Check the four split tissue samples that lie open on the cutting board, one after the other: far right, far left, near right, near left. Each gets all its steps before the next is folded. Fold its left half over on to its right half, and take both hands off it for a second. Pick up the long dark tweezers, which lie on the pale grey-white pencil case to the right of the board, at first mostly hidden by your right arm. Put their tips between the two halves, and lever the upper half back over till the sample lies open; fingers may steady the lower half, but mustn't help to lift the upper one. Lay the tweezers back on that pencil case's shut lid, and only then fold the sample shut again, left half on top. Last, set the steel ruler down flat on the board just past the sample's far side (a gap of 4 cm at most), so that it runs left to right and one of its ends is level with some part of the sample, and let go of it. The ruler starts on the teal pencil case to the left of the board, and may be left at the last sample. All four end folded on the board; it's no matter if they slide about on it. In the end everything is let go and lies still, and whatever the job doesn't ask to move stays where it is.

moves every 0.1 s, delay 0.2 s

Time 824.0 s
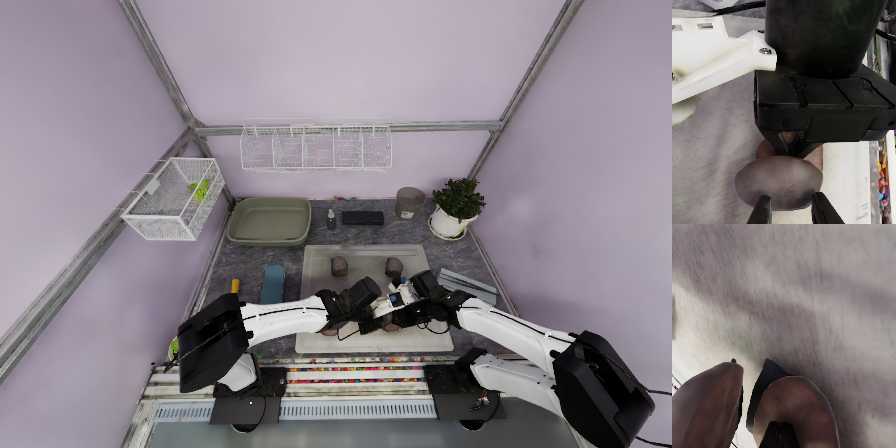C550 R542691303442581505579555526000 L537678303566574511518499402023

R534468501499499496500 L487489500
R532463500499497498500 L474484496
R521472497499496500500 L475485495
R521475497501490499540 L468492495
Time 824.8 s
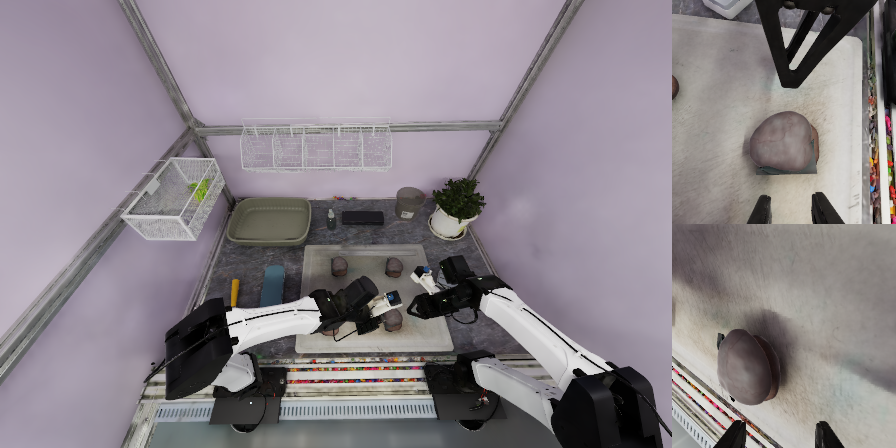C550 R561678309449586508583547530039 L527673301567573514521499402023

R536486506505480494500 L458506490
R537489508506479493500 L458507489
R538491509507478493500 L458508488499503501500
R537493509507479494500 L458509488499503501500
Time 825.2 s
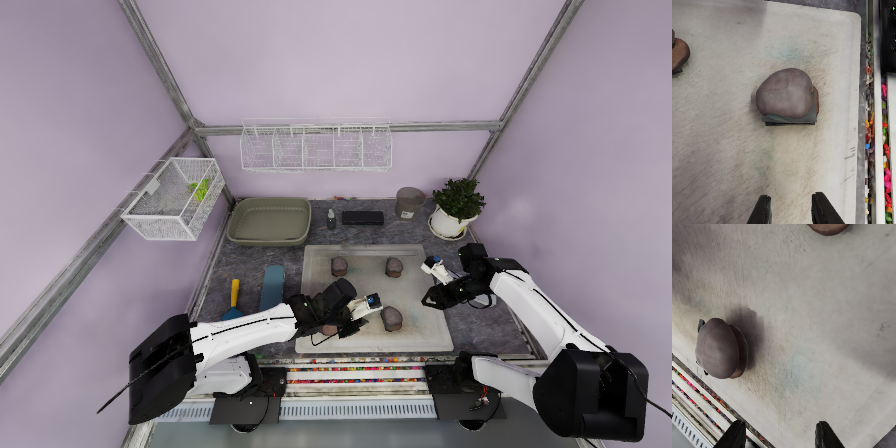C550 R574674314455589505580538547039 L514673299567573515522499402023

R537494510507479494500 L471508489499503501500
R538494511507479494500 L484507490499504501500
R537495512507480494500 L493507492499504501500
R538496512507480493500 L493507494499503502500
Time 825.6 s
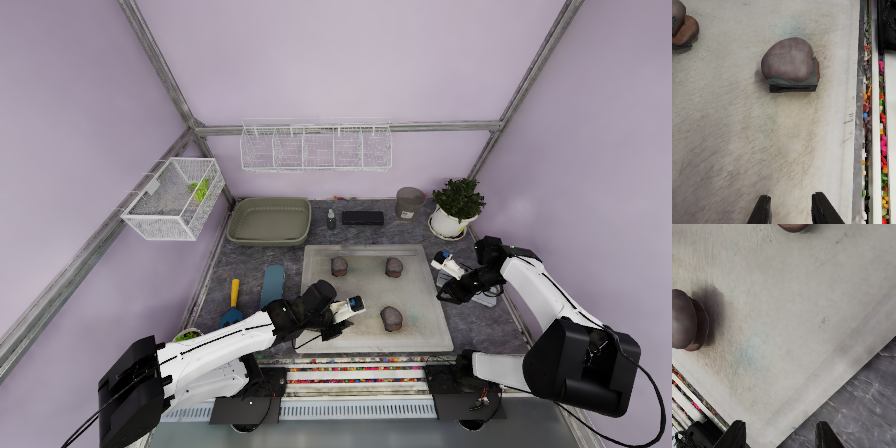C550 R585673318460592505574529560039 L507673298568572514521500402023

R539497512507480493500 L493507494
R537497512506481494500 L493507495
R538498513506481494500 L494505496
R537499513506481494500 L497502498
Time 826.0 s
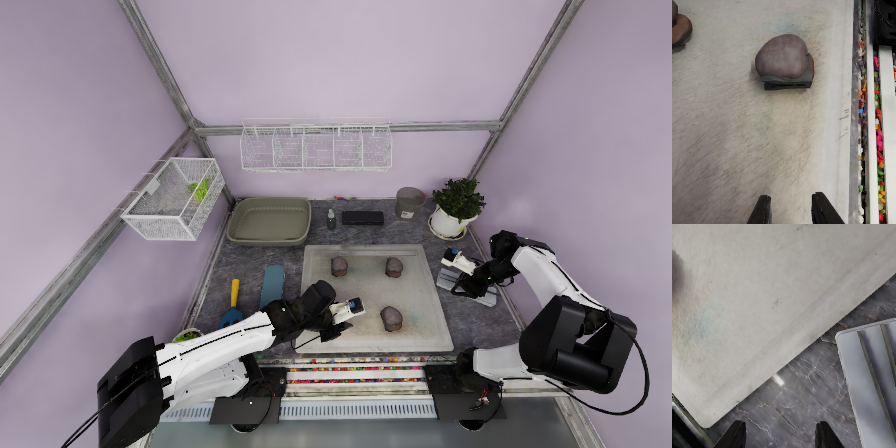C550 R600674324467594506564517575039 L505675297567573513519499402023

R535499512506482495500
R525499508505486496500
R521499508505488497500
R519499507504489497500
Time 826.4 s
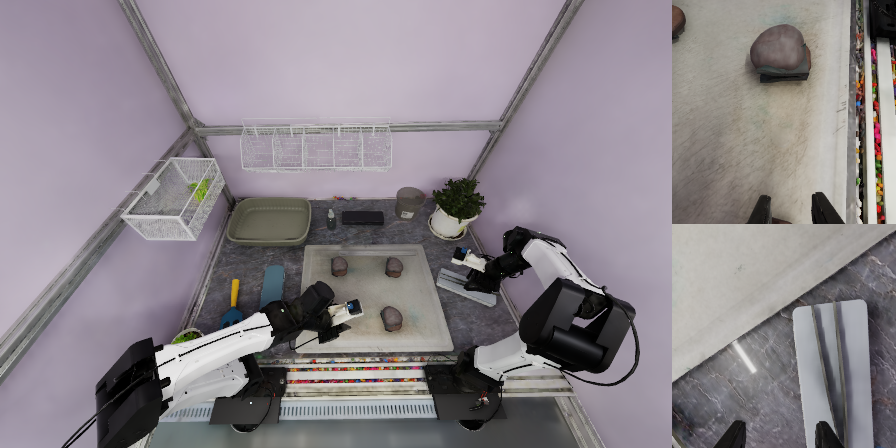C550 R609675328472596507554510584039 L505675297567573512519499402023

R520499509504491498500
R518499508503492498500
R514499507502494499500
R512498505502495499500
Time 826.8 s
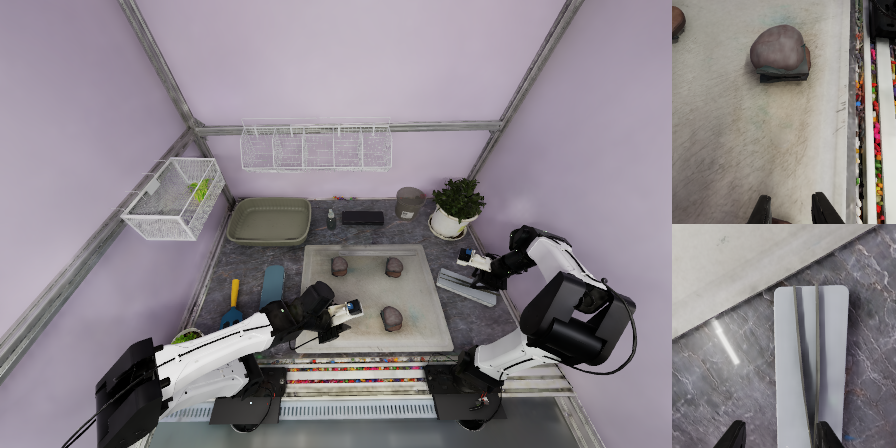C550 R615676330475596508546504589039 L505675297567573512519499402023

R511498505502496499500
R511498504502496499500
R511498505501496500500
R509498504501497500500
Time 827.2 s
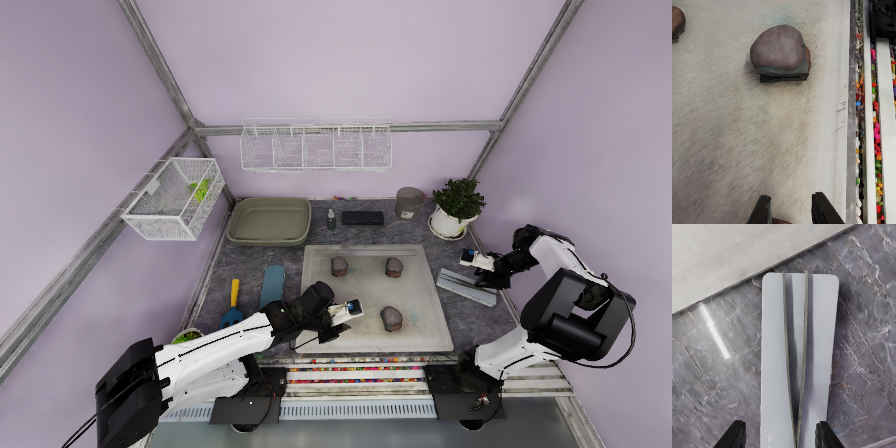C550 R618676331476597509542502591039 L505675297567573512519499402023

R507498503
R503497501
R502497501
R502497500
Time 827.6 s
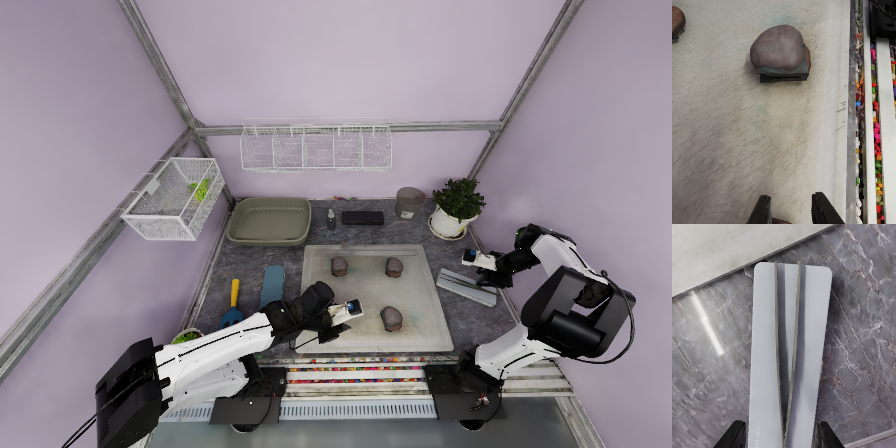C550 R620676332477597510540500592039 L505675297567573512519499402023

R502497500
R501498500
R499499499
R497500498
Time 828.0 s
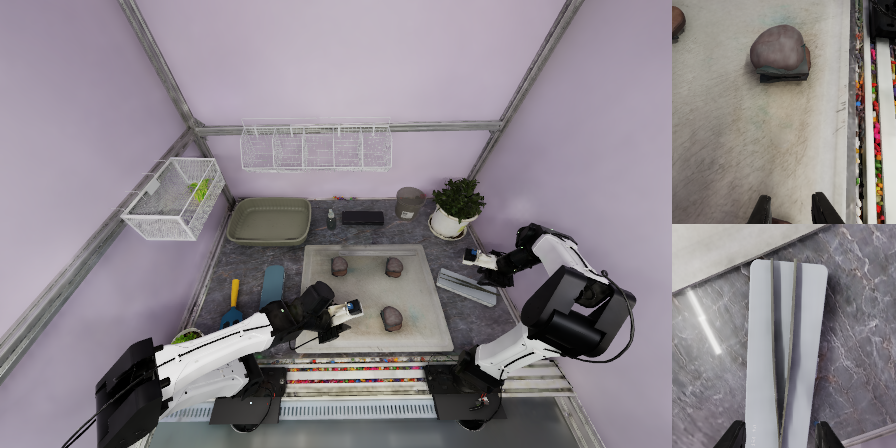C550 R621676333477597511540499592039 L505675297567573512519499402023

R497499497
R498499498
hold
hold
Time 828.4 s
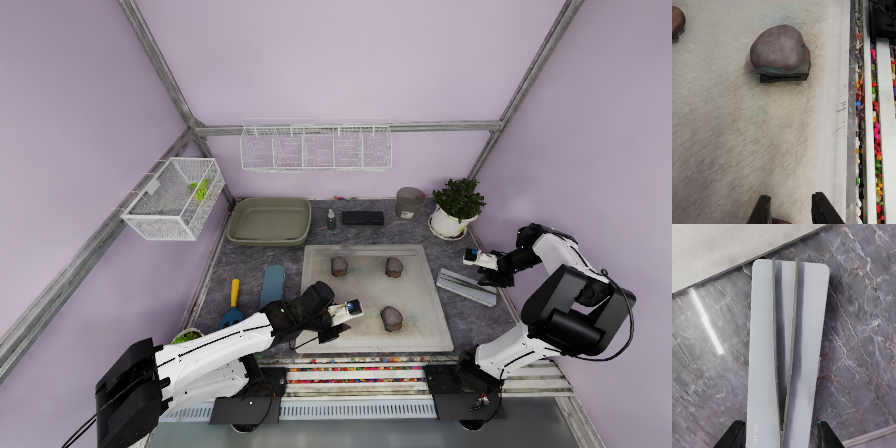C550 R620676332476597509540501592039 L505675297567573512519499402023

hold
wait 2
R501512502
R502523502
R503527502
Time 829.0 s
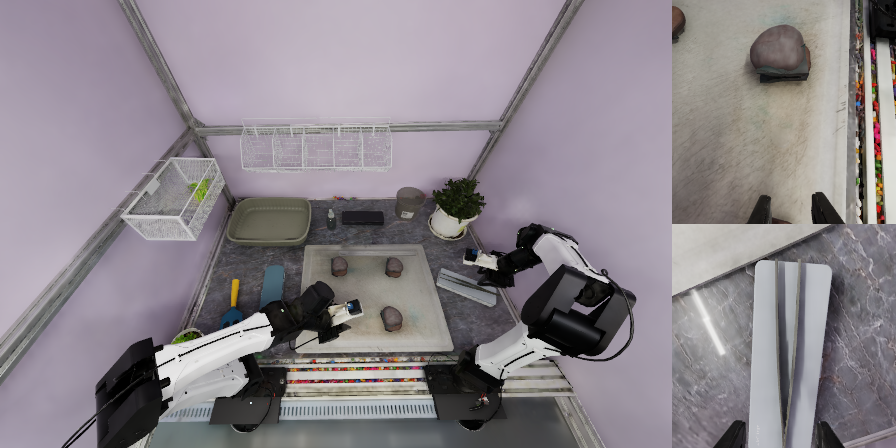C550 R620676332476597509540501592039 L505675297567573512519499402023

R502530501
R503526503
R502523503
R502521503
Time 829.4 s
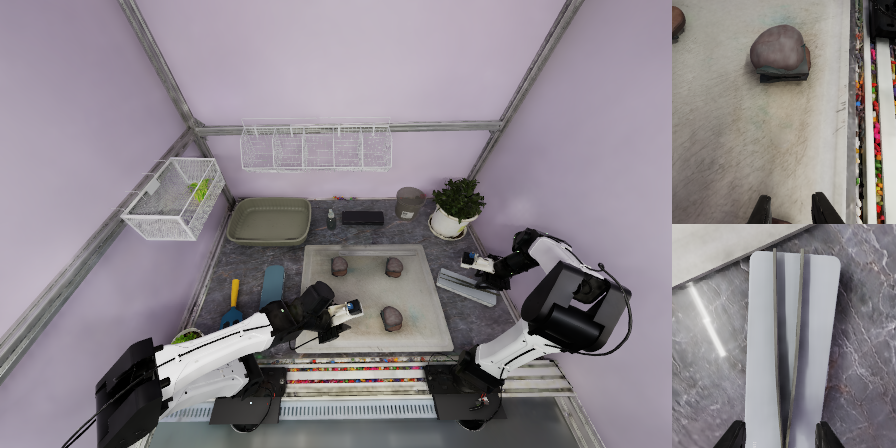C550 R621683332475597508540502592039 L505675297567573512519499402023

R501518502
R501517502
R501514501
R500514500
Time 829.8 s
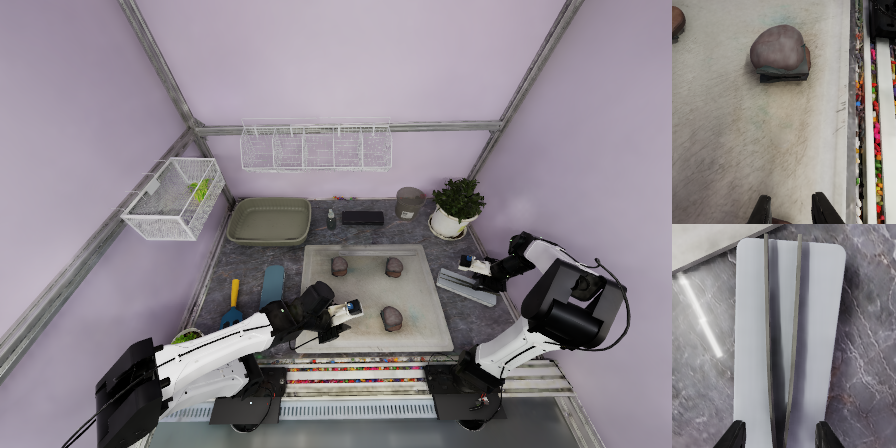C550 R621687333476597509540501592039 L505675297567573512519499402023

R500514499
R499514499
R499512499
R499510499
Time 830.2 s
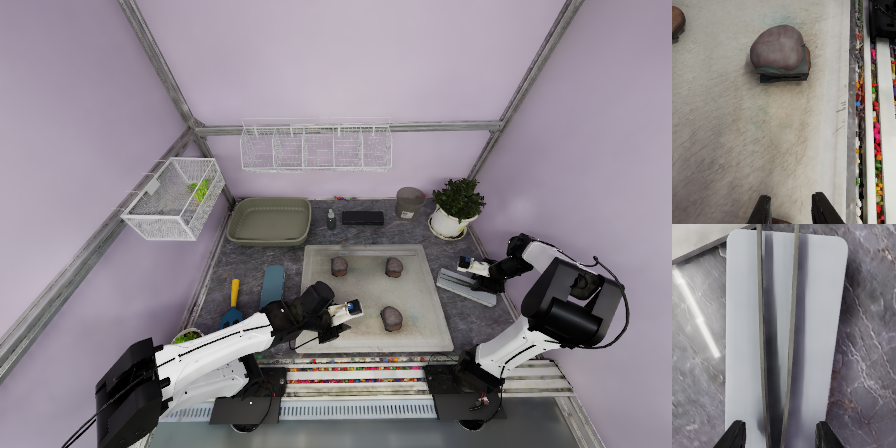C550 R621689333476597510540501592039 L505675297567573512519499402023

R499508499
R499507498
R498507498
R498507498
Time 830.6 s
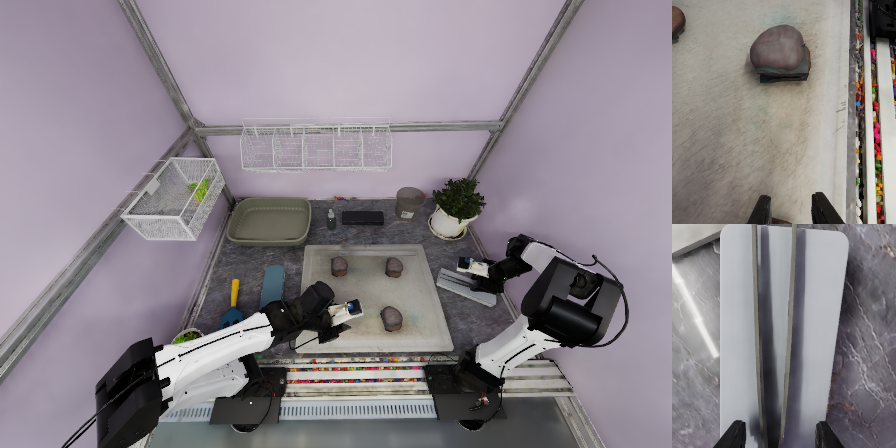C550 R621690333476597510540500592039 L505675297567573512519499402023

R498506498
R499503499
hold
hold
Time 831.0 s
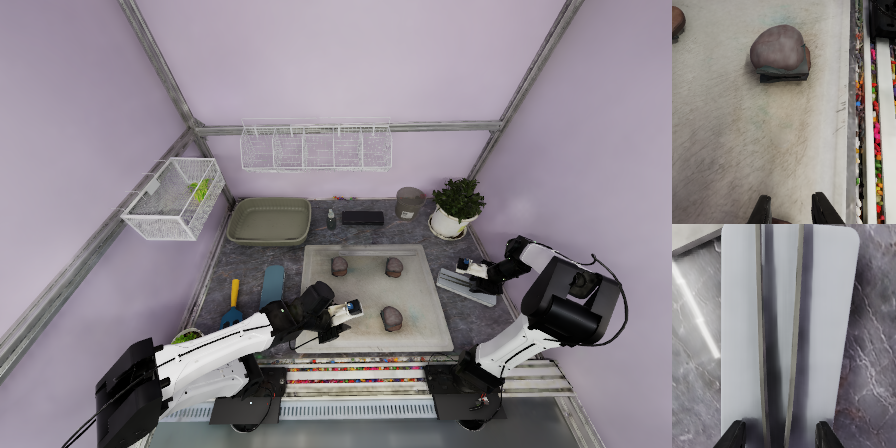C550 R621692333476597509540501592039 L505675297567573512519499402023

hold
R500500500500500500461
R500500500500500500461
R500500500500500500483
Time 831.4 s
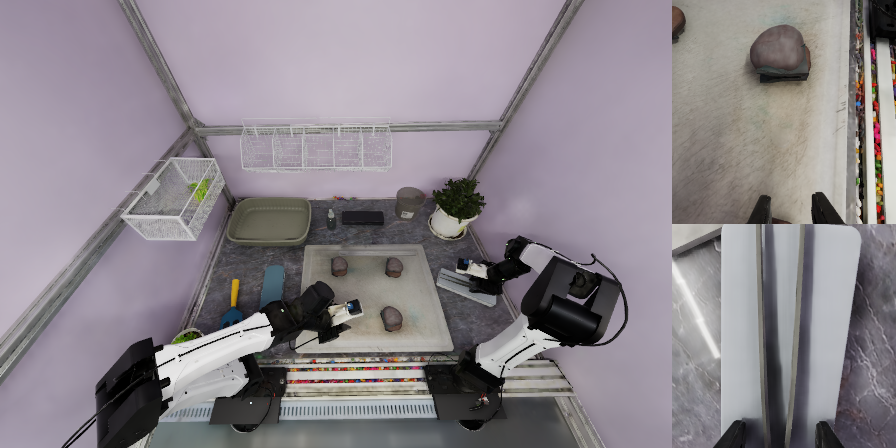C550 R621692333476597510540501592012 L505675297567573512519499402023

R500500499500500500495
R500500499500500500495
R500500499500500500495
R500487499
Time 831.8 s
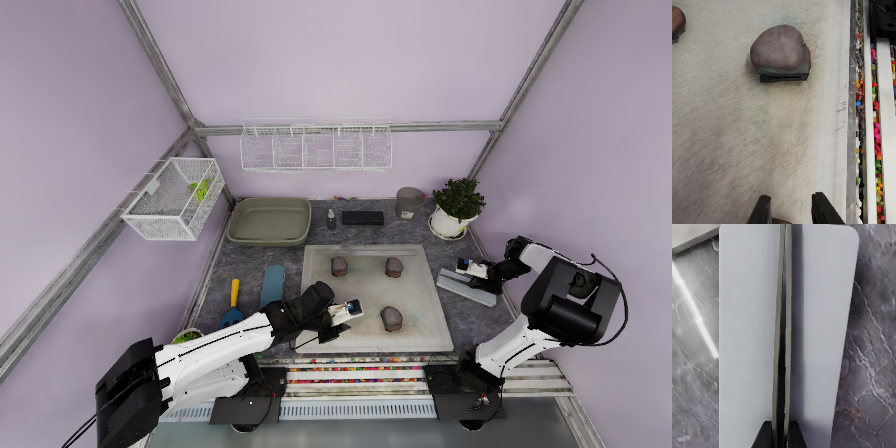C550 R621691333476597509540501592006 L505675297567573512519499402023

R500473499
R500449499
R501427501
R500437500
R497459494
R493484488497500502495
